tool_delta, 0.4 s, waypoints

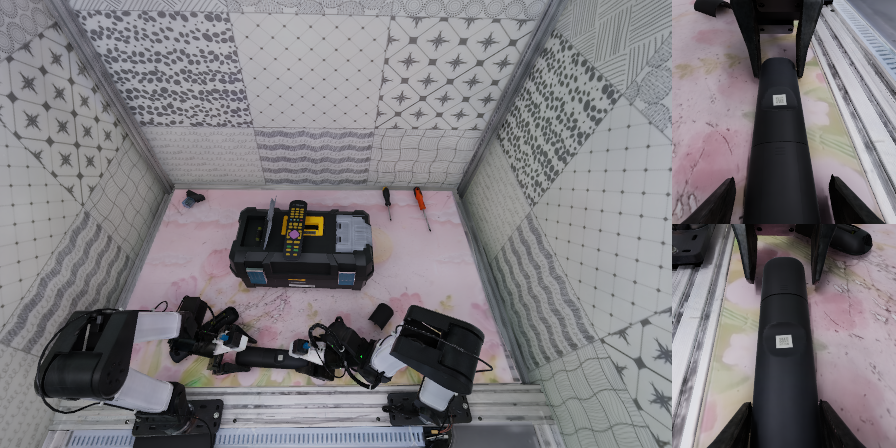R -71 882 205, -82 57 6, 7 0 100, 46. L -215 872 214, 85 51 -9, -10 -2 -100, 64. Camera 896, 2 80 60, 100 -2 0

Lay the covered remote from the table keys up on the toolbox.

R502500501500500500483 L509501488500502501502
